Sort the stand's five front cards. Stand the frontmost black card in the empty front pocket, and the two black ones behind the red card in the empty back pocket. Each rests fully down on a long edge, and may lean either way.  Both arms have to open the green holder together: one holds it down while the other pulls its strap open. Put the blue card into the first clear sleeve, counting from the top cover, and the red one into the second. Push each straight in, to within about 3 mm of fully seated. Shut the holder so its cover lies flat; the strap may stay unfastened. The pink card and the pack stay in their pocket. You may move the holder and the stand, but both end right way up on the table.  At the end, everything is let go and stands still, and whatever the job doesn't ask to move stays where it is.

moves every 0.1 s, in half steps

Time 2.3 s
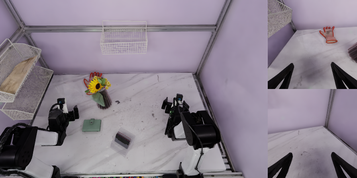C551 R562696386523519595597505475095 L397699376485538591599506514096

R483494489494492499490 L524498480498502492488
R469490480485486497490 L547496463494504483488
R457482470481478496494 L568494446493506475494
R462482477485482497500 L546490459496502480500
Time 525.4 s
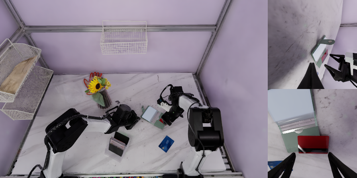C551 R550715362487598512573502568079 L505715364564563544551423537000

L498504498
L498504498
L498504498
R500504498 L498504498
R500504498 L498504498
L498504498
L500504498
R495498468498498498508 L510504506497500503500
R491494441498498498508 L519502514493502504500
R491490432500498498505 L522504518493502504500
R489488431502496498507 L522520516489502506500
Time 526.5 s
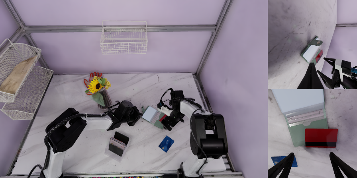C551 R550714354487598512572501569088 L510708367566560544549420536000

R486492427500496498507 L516546509482502512500
R490498433 L509560504481502514500
R489502431498498498500 L502564500482502512500
R489506431498498498500 L494568493486500511500
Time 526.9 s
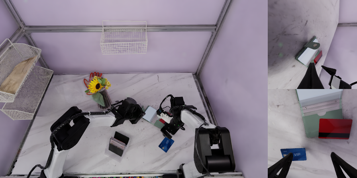C551 R548713342486598512571501571093 L513710369565563541551423538000

R490510435 L492566493490500508500
R492508446499498496500 L491560496491500508500
R495510456 L493552495493500508500
R495510460 L493544497495500505500
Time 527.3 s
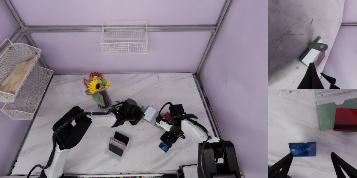C551 R546715333486598512569501572093 L513713369565565540552424540000

R497508468 L493544497495500505500
R499508476 L493544497495500505500
R500506480 L493542497495500505500
R500506482 L494544499495500505500
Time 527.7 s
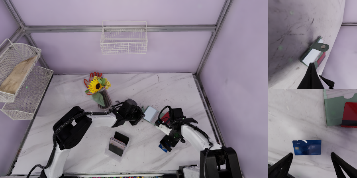C551 R545715329486598512569500572093 L513714369564566539552425540000

R500506482497500497500 L494544499495500505500
R502506479 L494540499497500505500
R502506479 L494530499
R501506484 L494524501
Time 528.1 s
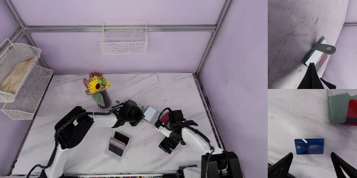C551 R545716327486598513568500573093 L513716368564566539553425541000

R502504489 L494526499
R503504493 L494528499
R505504493 L491528498
R505504493 L491528498
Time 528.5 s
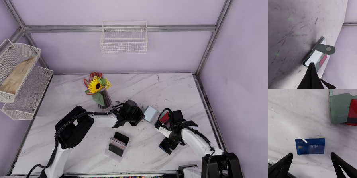C551 R545716326486598513568500573093 L513717369564566539552425540000

R503504493 L491526498
R503502495 L491522498
R501502496 L491522496495500505500
R502502498 L490522494495500505500
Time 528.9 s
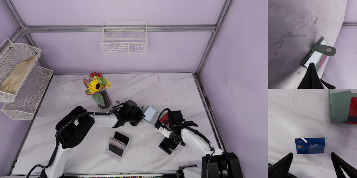C551 R545716326488598513569499572093 L514717369565565539552424540000

L490520492495500505500
L490520494495500507500
L490520494495498507500
L490520494495500507500
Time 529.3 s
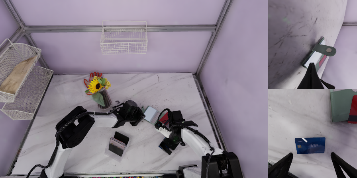C551 R545716326488599512569500572093 L514717369566565539552424540000

L490518494495500505500
L490518494495500505500
L490518494495500505500
L490518494495500505500
L490518494495498505500
L490518494497498505500
L490516494497498505500
L492516493497498505500
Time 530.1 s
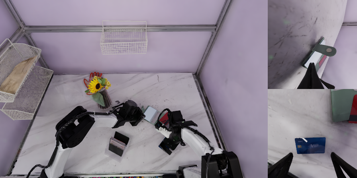C551 R545716325488599512569500572093 L514717369566565539551424540000

L493514495497498505500
L493514495497498505500
L493514495497498505500
L493514495497498505500
L493514495497498505500
L493514495497498505500
L493514495497500505500
L493514495497498505500
L493514495497498505500
R499506496 L493514495497498505500
R500512492 L493514495497498505500
R501520487500498500500 L493514495497500505500
R502524481 L493514495497498505500
R502524481 L493514495497498505500
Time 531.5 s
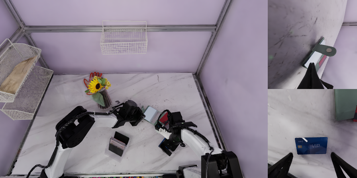C551 R545718324488599511569501573093 L514717369566565539551424540000

R501522487 L493514495497498505500
R502522491 L493514495497498505500
R501522494 L493514495497498505500
R501520494 L493514495497498505500
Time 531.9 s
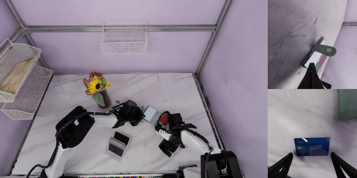C551 R545720324488599511569500573093 L514717369566565539551424540000

R501520494 L493514495497498505500
R502520491 L493514495497498505500
R502518489 L493514495497498505500
R502514489 L493514495497498505500
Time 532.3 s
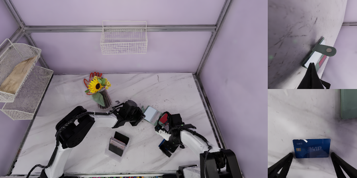C551 R545721324488599512569500573093 L514717369566565539551424540000

R502512489 L493514495497498505500
R502512489 L493514495497498505500
R502512489 L493514495497498505500
R502508489 L493514495497498505500
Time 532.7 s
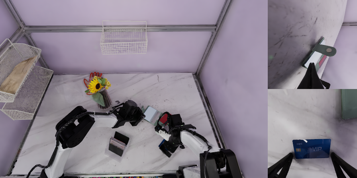C551 R545721324488599512569500573093 L514717369566565539551424540000

R502508489 L493514495497498505500
R502508491 L493514495497498505500
R502508491 L493514495497498505500
R502508489 L493514495497498505500
R502508489 L493514495497498505500
R502508489 L493514495497498505500
R502508491 L493514495497498505500
R502508491 L493514495497500505500
R502508489 L493514495497500505500
R502508489497498503500 L493514495497498505500
R502508491493498506500 L493514495497498505500
R502508489493500506500 L493514495497498505500
R500508490493500504500 L493514495497498505500
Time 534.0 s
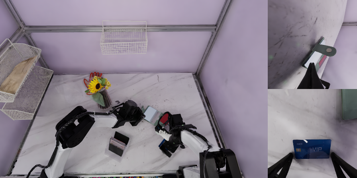C551 R545721324486598511568501573093 L514717369566565539551424540000

R500508490494500501500 L493514495497498505500
R500508490494500501500 L493514495497498505500
R500508490494500501500 L493514495497498505500
R500508490494500501500 L493514495497498505500
R500508490494500501500 L493514495497498505500
R500508490494500501500 L493514495497498505500
R500508490494500501500 L493514495497498505500
R500508490494500501500 L493514495497498505500
R502508489494500501500 L493514495497498505500
R502508489494500501500 L493514495497498505500
R500508490494500501500 L493514495497498505500
R500508490494500501495 L493514495497498505500
R500508490494500501495 L493514495497498505500
R500508490494500501495 L493514495497498505500
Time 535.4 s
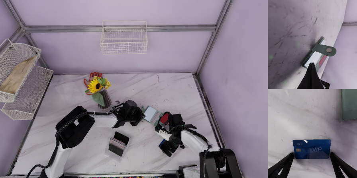C551 R545721324486598512568501573089 L514717369566565539551424540000

R500508490494500501495 L493514495497498505500
R500508490494500501495 L493514495497498505500
R501508487494500501495 L493514495497498505500
R501508487494500501500 L493514495497498505500
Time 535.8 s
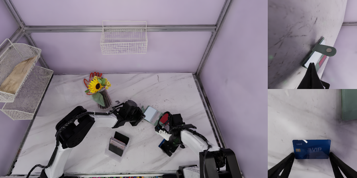C551 R545721324486598512568501574085 L514717369566565539551424540000

R501508487494500501500 L493514495497498505500
R501508487494500501500 L493514495497498505500
R501508487494500501500 L493514495497498505500
R501508487494500501500 L493514495497498505500
R501508487494500501500 L493514495497498505500
R501508487494500501500 L493514495497498505500
R501508487494500501500 L493514495497498505500
R501508487494500501500 L493514495497498505500
R501508487494500501500 L493514495497498505500
R501508487494500501500 L493514495497498505500
R501508487494500501500 L493514495497498505500
R501508487494500501500 L493514495497498505500
R501508487494500501500 L493514495497498505500
R501508487494500501500 L493514495497498505500
R501508487494500501500 L493514495497498505500
R500504490 L493514495497498505500
R498500492496500501500 L493514495497498505500
R499498496498502500500 L493514495497498505500
R498494500 L493514495497498505500
R498488500 L493514495497498505500
R500484500 L493514495497498505500
R500484502 L493514495497498505500
R500484502 L493514495497498505500
R499486504 L493514495497498505500
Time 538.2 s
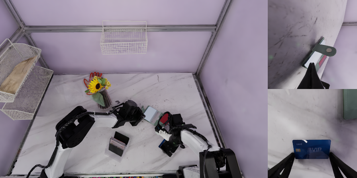C551 R545721324486598511568502574084 L514717369566565539551424540000

R499486504 L493514495497498505500
R499486506 L493514495497498505500
R498486509 L493514495497498505500
R498488511 L493514495497498505500
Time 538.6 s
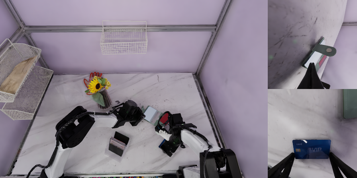C551 R545720323486599510568502573084 L514717369566565539551424540000

R498492509 L493514495497498505500
R499496504 L493514495497498505500
L493514495497498505500
L493514495497498505500
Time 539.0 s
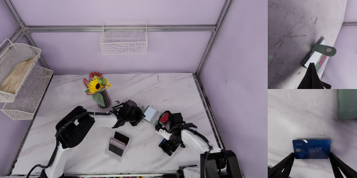C551 R545720324486598511569502573084 L514717369566565539551424540000

L493514495497498505500
L493514495497498505500
R497496515 L493514495497498505500
R494490530 L493514495497498505500
R491488545 L493514495497498505500
R490492547498498498500 L493514495497498505500
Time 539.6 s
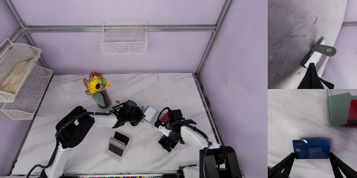C551 R544717329486598512569501573084 L514717369566565539551424540000

R488496550 L493514495497498505500
R489498554498496498500 L493514495497498505500
R490500559 L493514495497498505500
R491502561498494500500 L493514495497498505500
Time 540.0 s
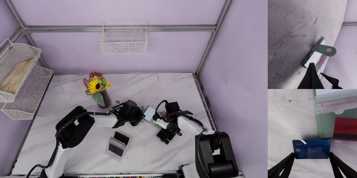C551 R542716339486598511568501573084 L514717369566565539551424540000

R489506564498494500500 L493514495497498505500
R487508564498494500500 L493514495497498505500
R487510564498494500500 L493514495497498505500
R486512560498492500500 L493514495497498505500
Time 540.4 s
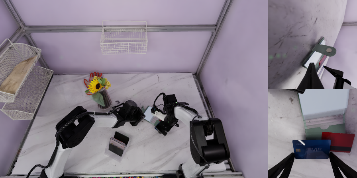C551 R541715350486598512568501573084 L514717369566565539551424540000

R488512539498492500500 L493514495497498505500
R490512531498492500500 L493514495497498505500
R491514524496492501500 L493514495497498505500
R490514529496492501500 L493514495497498505500
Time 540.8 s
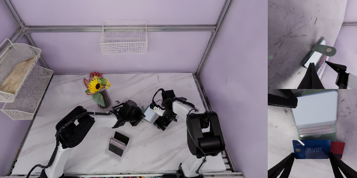C551 R540715357485598513567501574084 L514717369566565539551424540000

R492516518496494501500 L493514495497498505500
R492516512496494501500 L493514495497498505500
R494516510496494501500 L493514495497498505500
R493516514496494499500 L493514495497498505500
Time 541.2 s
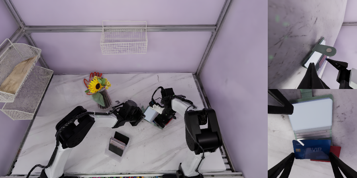C551 R539715360485598513567501575084 L514717369566565539551424540000

R493516514496494499500 L493514495497498505500
R492516512496494499500 L493514495497498505500
R493518508494496499500 L493514495497498505500
R497518503494496499500 L493514495497498505500
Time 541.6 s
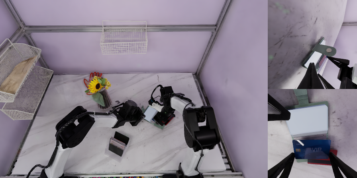C551 R539715364485598513566500575084 L514717369566565539551424540000

R497518497494496499500 L493514495497498505500
R498516492494496499500 L493514495497498505500
R498516492494496499500 L493514495497498505500
R498516492496496499500 L493514495497498505500
R497516495496496499500 L493514495497498505500
R497514495496496499500 L493514495497498505500
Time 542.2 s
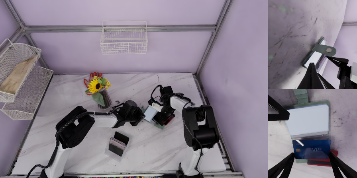C551 R538717363485598512566501575084 L514717369566565539551424540000

R499512494 L493514495497498505500
R500506498 L493514495497498505500
L493514495497498505500
L493514495497498505500
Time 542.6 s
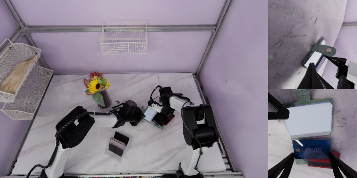C551 R538718363485598511565502576084 L514717369566565539551424540000

L493514495497498505500
L493514495497498505500
L493514495497498505500
R498502502498502498500 L493514495497498505500
R497504503495504497500 L493514495497498505500
R497504507495504495500 L493514495497498505500
R499502506497504495500 L493514495497498505500
R503500505499506496500 L493514495497498505500
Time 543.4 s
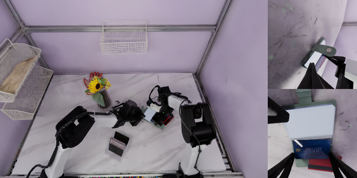C551 R537719364485599509564503577084 L514717369566565539551424540000

R505500503499506496500 L493514495497498505500
R505500505499506496500 L493514495497498505500
R507500505499504496500 L493514495497498505500
R507498505501504496500 L493514495497498505500
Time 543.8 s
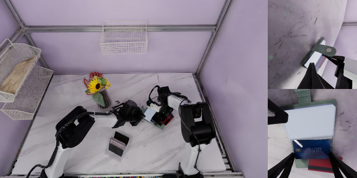C551 R537719364485599508565503576084 L514717369566565539551424540000

R507496503501504496500 L493514495497498505500
R507496503501504496500 L493514495497498505500
R505496503 L493514495497498505500
R503496503 L493514495497498505500
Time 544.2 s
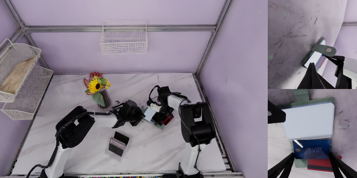C551 R537719364487599508565502576084 L514717369566565539551424540000

R502496502 L493514495497498505500
L493514495497498505500
L493514495497498505500
L493514495497498505500
L493514495497498505500
L493514495497498505500
L493514495497498505500
R498498500 L493514495497498505500
R498496500 L493514495497498505500
R498496500 L493514495497498505500
L493514495497498505500
R498496502 L493514495497498505500
R498496502 L493514495497498505500
R498496502 L493514495497498505500
R498496502 L493514495497498505500
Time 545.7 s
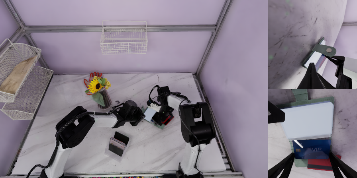C551 R538719364487599508566502575084 L514717369566565539551424540000

R498496502 L493514495497498505500
L493514495497498505500
L493514495497498505500
L493514495497498505500
L493514495497498505500
L493514495497498505500
L493514495497498505500
R496498499 L493514495497498505500
R491500498500498500500 L493514495497498505500
R490500500 L493514495497498505500
R490502502 L493514495497498505500
R493502506 L493514495497498505500
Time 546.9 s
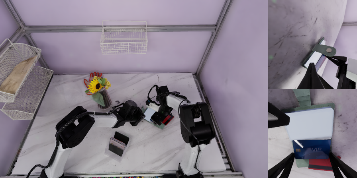C551 R536718365487599509565501576084 L514717369566565539551424540000

R495504503 L493514495497498505500
R496506501 L493514495497498505500
R500510498 L493514495497498505500
R502510498 L493514495497498505500
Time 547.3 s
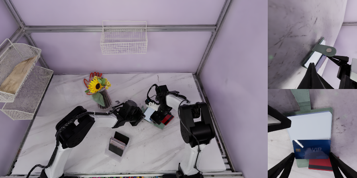C551 R535717365487599510565501576084 L514717369566565539551424540000

R502512498 L493514495497498505500
R503512497 L493514495497498505500
R502512498 L493514495497498505500
R502512498 L492514493497498505500
R502512498 L493514495497498505500
R502510498 L493514495497498505500
R502506498 L493514495497498505500
L493514495497498505500
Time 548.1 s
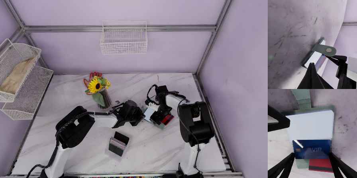C551 R535718365487599509565502576084 L514717369566565539551424540000

L493514495497498505500
L493514495497498505500
R508502500 L493514495497498505500
R516502499500504500500 L493514495497498505500
R520500500 L493514495497498505500
R518500498 L492514493497498505500
R520502498500504500500 L493514495497498505500
R518504500 L493516495497498505500
R516504499 L493514495497498505500
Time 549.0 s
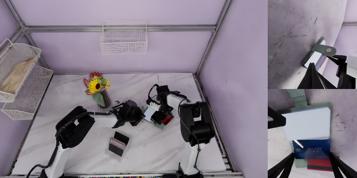C551 R537718365487599509567502574084 L514717369566565539551424540000

R513504495 L493514495497498505500
R507504494 L493514495497498505500
R500504492 L493514495497498505500
R500504492 L493514495497498505500
R500504492 L493514495497498505500
R505504493 L493514495497498505500
R505504493 L493514495497498505500
R503504493 L493514495497498505500
R503502493 L493514495497498505500
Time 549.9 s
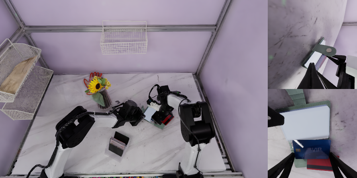C551 R537718365487599509567502574084 L514717369566565539551424540000

R501502494 L493514495497498505500
R501502494 L493514495497498505500
R501500496 L493514495497498505500
L493514495497498505500
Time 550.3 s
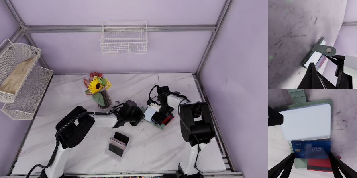C551 R537719365487599509567502574083 L514717369566565539551424540000

R500496500 L493514495497498505500
R498494502 L493514495497498505500
R498494502 L493514495497498505500
R498494502 L493514495497498505500
R500494502 L493514495497498505500
R497494503502498500500 L493514495497498505500
R494494501 L493514495497498505500
R492494502500496500500 L493514495497498505500
R492494502 L493514495497498505500
R492494502 L493514495497498505500
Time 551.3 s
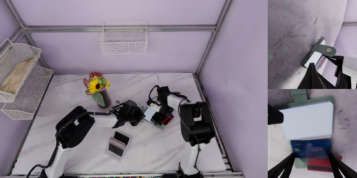C551 R537719364488599508567503574082 L514717369566565539551424540000

R493494504 L493514495497498505500
R493494506 L493514495497498505500
R493494506 L493514495497498505500
R495494505 L493514495497498505500
R495494507 L493514495497498505500
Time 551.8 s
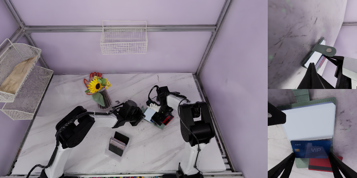C551 R537719364488599507566503575082 L514717369566565539551424540000

R497496507 L493514495497498505500
R499496504 L493514495497498505500
L493514495497498505500
L493514495497498505500
L493514495497498505500
L493514495497498505500
L493514495497498505500
R500500498502500502505 L493514495497498505500
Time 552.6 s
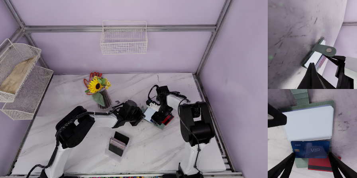C551 R536719365487599508566502575083 L514717369566565539551424540000

R499500494504500501505 L493514495497498505500
R496498491506500501508 L493514495497498505500
R497502484504502501506 L493514495497498505500
R497506486 L493514495497498505500
